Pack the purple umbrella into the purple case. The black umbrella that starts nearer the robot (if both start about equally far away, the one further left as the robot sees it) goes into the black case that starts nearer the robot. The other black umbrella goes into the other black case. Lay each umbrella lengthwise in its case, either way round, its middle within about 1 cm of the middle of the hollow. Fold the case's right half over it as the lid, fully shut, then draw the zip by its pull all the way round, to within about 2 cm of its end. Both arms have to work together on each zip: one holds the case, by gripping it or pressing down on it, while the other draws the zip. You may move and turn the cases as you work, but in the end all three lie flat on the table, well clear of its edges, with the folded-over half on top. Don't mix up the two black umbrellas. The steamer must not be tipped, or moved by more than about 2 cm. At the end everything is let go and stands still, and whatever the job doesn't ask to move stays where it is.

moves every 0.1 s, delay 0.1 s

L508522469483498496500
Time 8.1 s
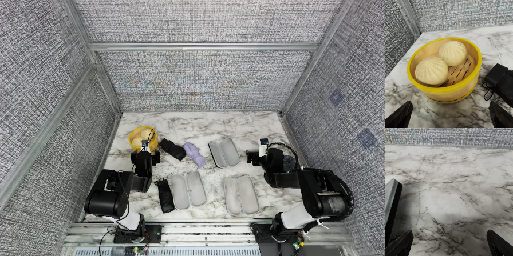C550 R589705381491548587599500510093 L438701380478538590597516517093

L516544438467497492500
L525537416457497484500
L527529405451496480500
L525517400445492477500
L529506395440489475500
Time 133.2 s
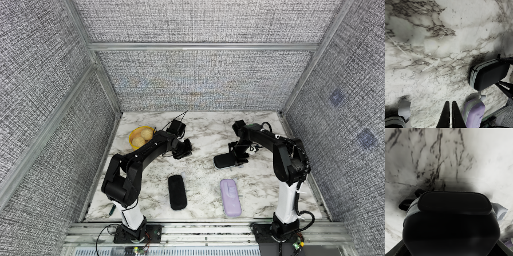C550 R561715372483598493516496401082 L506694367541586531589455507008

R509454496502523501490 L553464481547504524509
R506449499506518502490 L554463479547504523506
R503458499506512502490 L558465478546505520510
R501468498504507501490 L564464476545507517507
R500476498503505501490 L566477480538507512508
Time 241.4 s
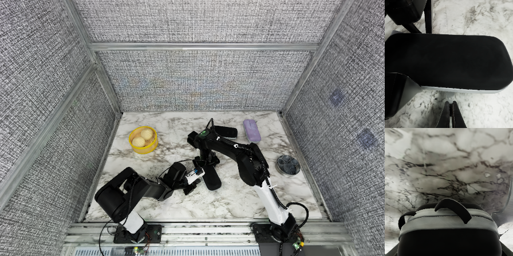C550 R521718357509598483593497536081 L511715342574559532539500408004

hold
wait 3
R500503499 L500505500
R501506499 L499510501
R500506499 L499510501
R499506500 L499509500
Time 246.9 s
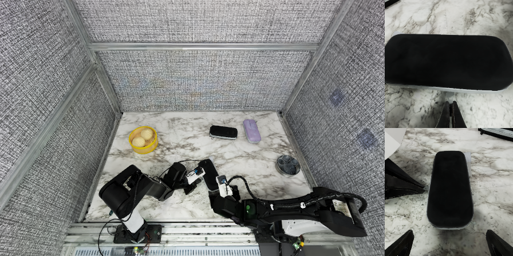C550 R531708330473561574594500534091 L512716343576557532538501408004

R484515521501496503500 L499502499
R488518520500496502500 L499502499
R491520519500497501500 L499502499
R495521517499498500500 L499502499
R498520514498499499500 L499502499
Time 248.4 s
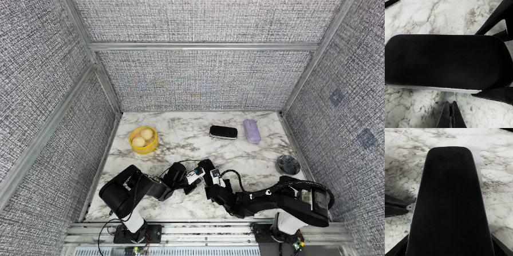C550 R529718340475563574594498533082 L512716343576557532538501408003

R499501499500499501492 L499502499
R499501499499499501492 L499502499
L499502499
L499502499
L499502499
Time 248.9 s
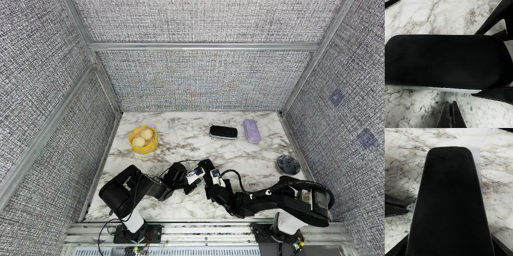C550 R529718340474563574594498534082 L512716343576557532538501408003

L499502499
L499502499
L499502499
L499502499
L499502499
L499502499
L499502499
L499502499
L500502499
R497497498500495500490 L498499499498502501498
R494493497500489500490 L497496500497504501498
R494492497500486500490 L496495505498505501498
R496492497501484499490 L496493510499504500498
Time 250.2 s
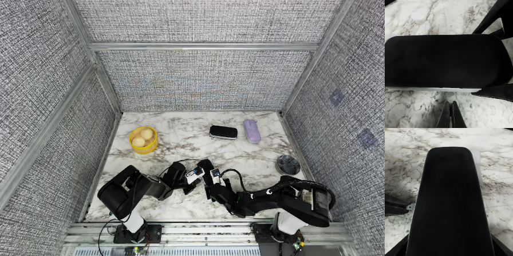C550 R528718340469564571592502539082 L511716342576558528535500406003

R499492498503484498490 L495493514
R501493498504483497490 L494494517500501499498
R502494498504483497490 L492494519500501499498
R503494498505482496490 L491494521501500498498
R502495497505481496490 L489495519501501499498
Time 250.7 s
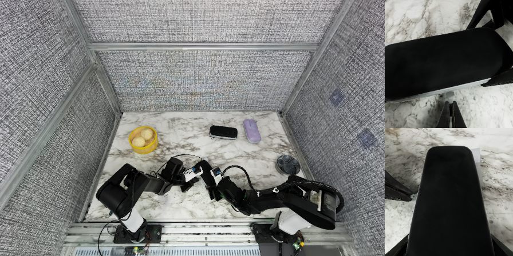C550 R528718340455564562583505556082 L508716344578559521527499404003

R501495496505479496490 L487495518501501499498
R503496496505477496490 L486495518501502499498
R504497496506476496490 L485495517501503499498
R505497496506475496490 L486495516501504499498
R506498496505475497490 L487495514501506499498
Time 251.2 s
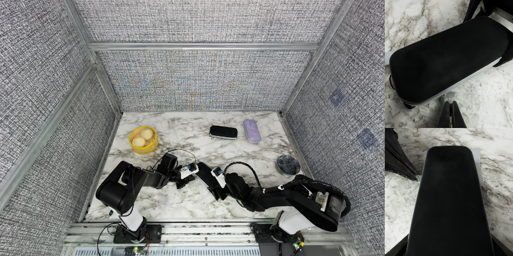C550 R530718340442564550567504574082 L503716347579559515520498402004

R506498497504475497490 L490495512501508499498
R506499496504475498490 L492495509501510499498
R505499496503475498490 L494495508501511499498
R504500496503475498490 L495495507501511499498
R503500498502475498490 L497494507502511499498
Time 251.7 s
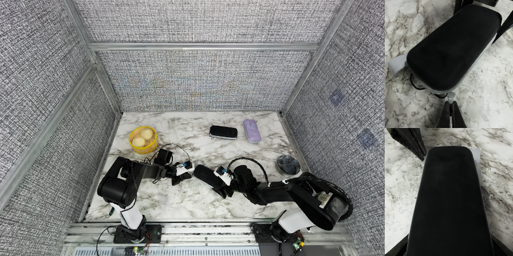C550 R534718341432564536549504587082 L499716348580559504507497400004

R503501499502475498490 L498494507502511499498
R503501499502476498490 L498494507502511499498
R503501498502476498490 L499494508503511498498
R503501497502476498490 L500494509503511498498
R504501497502475498490 L500493510503510498498
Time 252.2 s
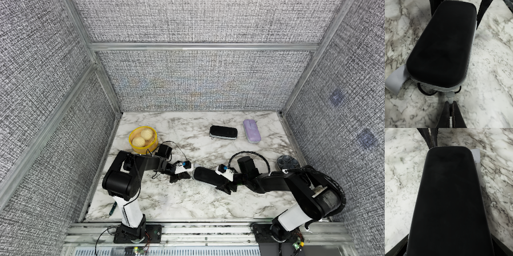C550 R535718343425564519527504596082 L499716347580559489490496401004

R504500496501475499490 L500493513503510499498
R504500494500474499490 L499493514504509499498
R505499493500474499490 L499492516504508499498
R505499493500474500490 L499492517504508499498
R505498493500475500490 L501492520505507499498
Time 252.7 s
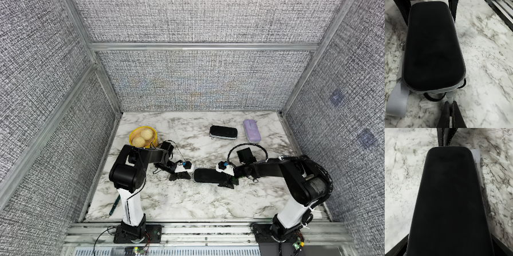C550 R536718347423563497500504600082 L499716346578558474472495404004

R506497493500475500490 L502492523505506499498
R505496493500475500490 L504492524505505499498
R505495494500476500490 L506492525504505499498
R504495494500477500490 L509492525504504499498
R503494493499478501490 L512492524504504499498
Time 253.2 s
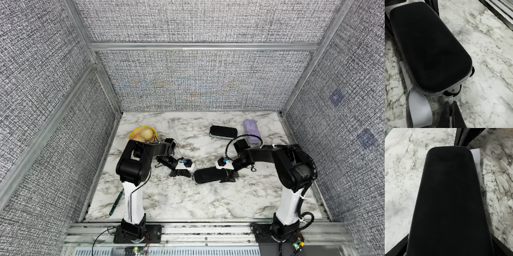C550 R536718352425564482479502598082 L500717350574558467463496407004

R501494492499480501490 L514491521504503498498
R501494492499483501490 L515491520504501498498
R500494492499486501490 L516492519504501497498
R500494494499489501490 L516492518504500497498
R499494495500490501490 L516492519505499497498
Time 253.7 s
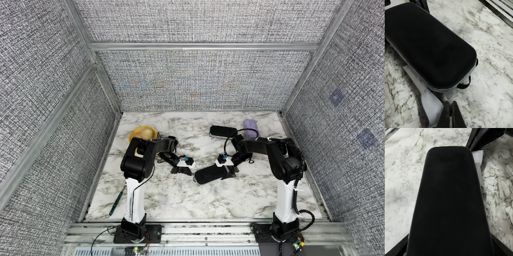C550 R537718354428563471464502593082 L501716352572559463457495410004

R498494497500492501490 L517492518505499497498
R498494497500493501490 L516492518505499497498
R498494497500494501490 L516492519505498496498
R498494496500495501490 L515493518505498496498
R498494496500496501490 L515493517505498496498
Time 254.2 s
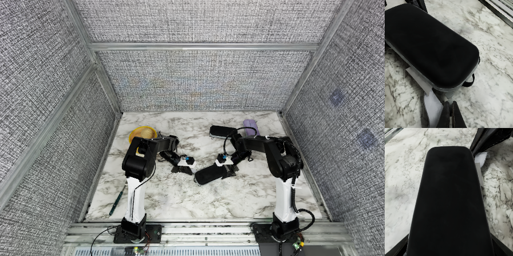C550 R537718355429563469461501592082 L501716352571559462456495410004

R498494496500496501490 L515493517505498496498
R498494496500496501490 L515493518505498496498
R497494496500497501490 L514493516505497496498
R497495496 L511493513504497496498
R497495495 L508494509503498496498
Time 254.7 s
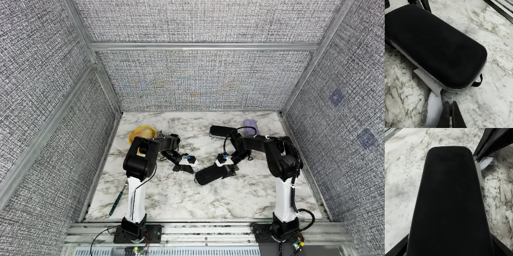C550 R537718355430564468458500591082 L504716355571560464457497410004

R497495496 L505494507503499496498
R497495497 L504494506503499496498
R498496497 L503494505503500496498
R498496498 L503494505503500497498
R497496497 L502494504502500497498
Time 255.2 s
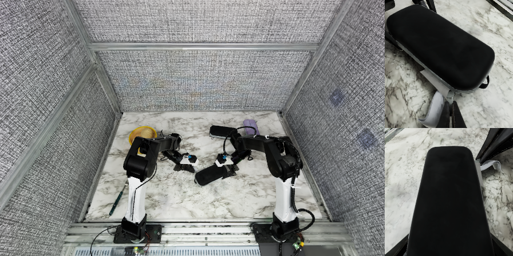C550 R537718354430564468458501591082 L504716355572560465458497409004

R498496497 L502495504502500497498
R498496498 L502495504502500497498
R498496498 L502495504502500497498
R498496498 L502495504502500497498
R498496498 L502495504502500497498
R498497498 L502495504502500497498
R498497498 L503495504502500497498
R498497498 L503495503502500497498
R498497498 L503496503502500497498
R498497498 L502496502502500497498
R498498498 L502496502
R498498498 L502496502
R498499498 L502497502
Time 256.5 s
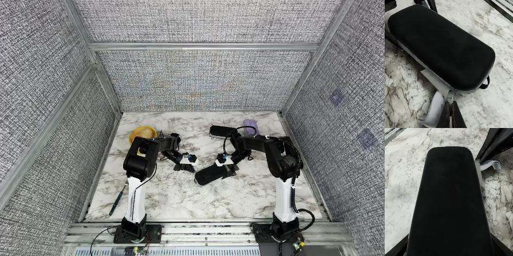C550 R537717354430564468459501591082 L504716355573559465459497409004

R499499498 L502497502
R499499498 L502497501
R499500498 L502498501
R499500498 L502498501
R499500498 L502498501
R499500498 L502498501
R499500498 L502498501
R499500498 L502498501
R499500498 L502498501
R500500499 L501499501501500500498
L500501500500501501498
L500501500500500501516
L500501500500500500516
L500501500500500501512
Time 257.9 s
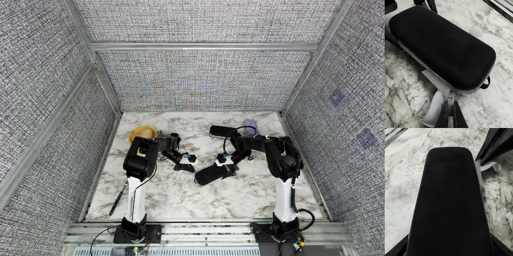C550 R536716353429562467458501591082 L505715357575558467458501409017

R501502503 L498504497498501504500
R507506506502502496490 L493510492496501508500
R512508509502503494490 L488515486493501512500
R511509510503503494490 L477510485491501513500
R509509510503502495490 L468502485489502514500
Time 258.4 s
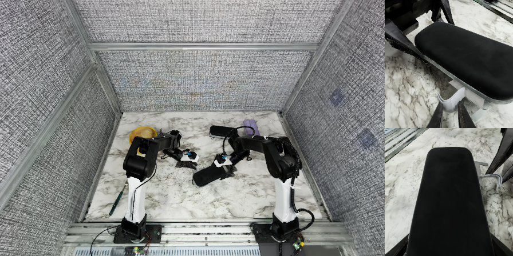C550 R534715352427559465457500590082 L507711358578553468458506409018

R508511507503502495490 L464491492491497513500
R507513505502501495490 L464482498493492512500
R507513504501501495490 L462475497494483512505
R507512503500501495490 L461471495494475513505
R507512503500501495514 L456475479492470513500
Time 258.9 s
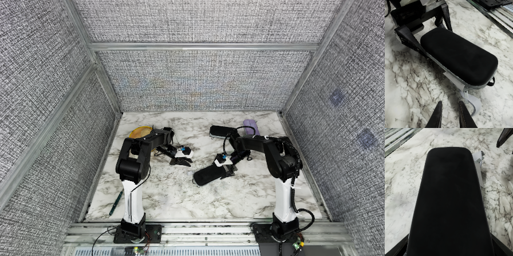C550 R534715353427559466457499590082 L497697358581555479473503404022

R507512502500501494511 L453480471493467512500
R510512498499500493508 L460492474494473511500
R513513493497498492500 L469500483495479510500
R520507496498498491500 L481510496495486509500
R526501500498498490500 L485519499493491509500
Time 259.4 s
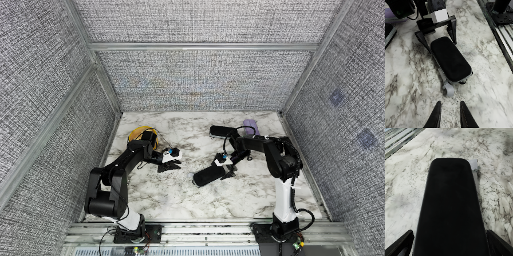C550 R535714352427558465457501590091 L487687349583555500498503400022

R530496506500498490500 L488520501494493509500
R532493508501498489500 L488519502495495509500
R534492503499497487500 L488520501495495510500
R535491498497497485500 L488519501495495510500
R534482503501497484500 L489518500495496509500
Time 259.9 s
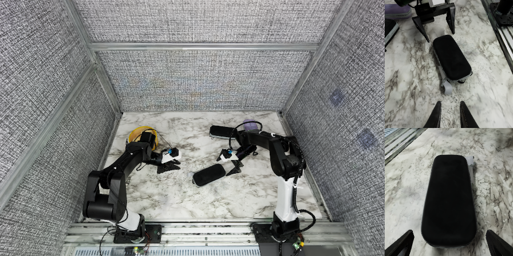C550 R543709357428560466459502591091 L486689349582557501501501400022

R532472507505497484500 L492514500497497507500
R527471511508497486500 L495510500498499505500
R523476510508498488500 L497507500498500503500
R519491503503498489500 L499503500
R516503498500498490500
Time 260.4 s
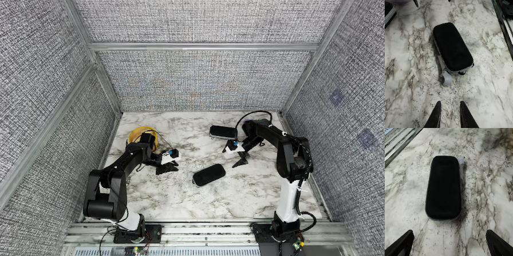C550 R548697362431567472460497592091 L484693349578563501503497400022

R514508496499498490500 L500497500
R513509497500498491500 L501497500
R512509498500498491500 L501497500
R512509498500498491500 L501496501
R511508498500498492500 L501497501
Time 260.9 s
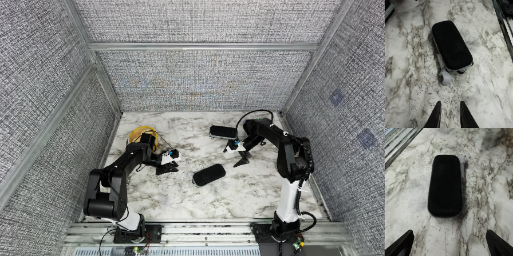C550 R550697361434570471459499591091 L484693349578563500503496400022

R509506499501498494500 L501496502
R506504500501499496500 L501497502
R503502501 L501498501
hold
hold
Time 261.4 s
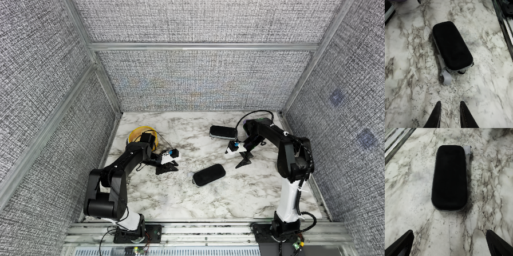C550 R552699361438573471458501591091 L484692349578563501503497400022

hold
hold
hold
L501499500500500499540
L501499500500500499540
L500499500500500499540
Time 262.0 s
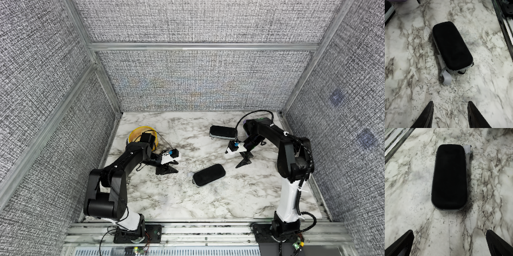C550 R552699361438573471458501591091 L484692349578563501503497400061

L500500500500500499532
L500500500500500500522
L500500500500500500507
hold
hold
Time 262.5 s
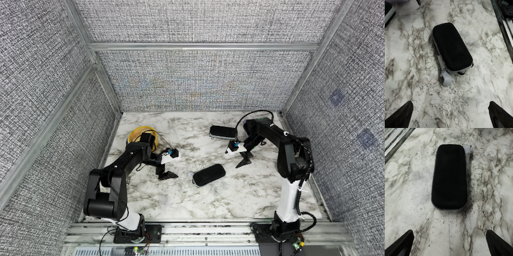C550 R552699361438573471458501591091 L484692349578562501503497400092

hold
hold
hold
hold
hold
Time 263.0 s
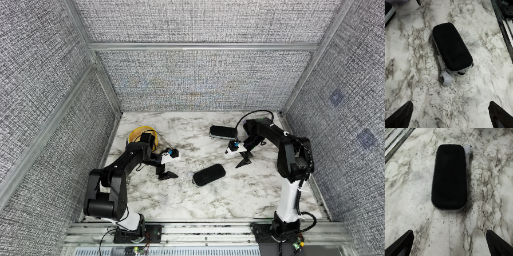C550 R552699361438573471458501591091 L484692349578562501503497400092

hold
hold
hold
hold
hold
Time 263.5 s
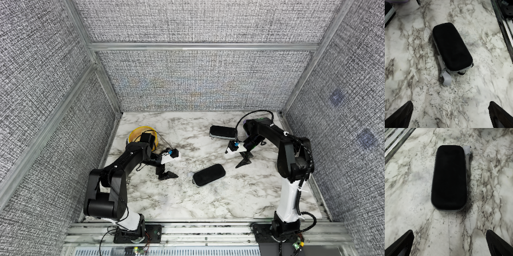C550 R552699361438573471458501591091 L484692349578562501503497400092

done
